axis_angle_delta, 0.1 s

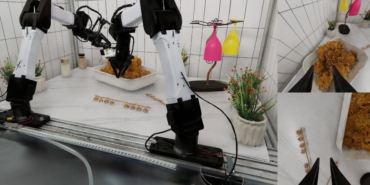R 320 44 113, 22 24 -95, 95 -27 15, 24. L 543 211 209, 50 -74 -45, -86 -50 -12, 42. Camera -503 -342 385, 87 31 -37, 34 -94 -1

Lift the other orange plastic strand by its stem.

right position: -3.4 -2.1 -1.2; rotation: -0.73 0.52 0.44 8.1; gripper: 2.4
left gripper: 4.2
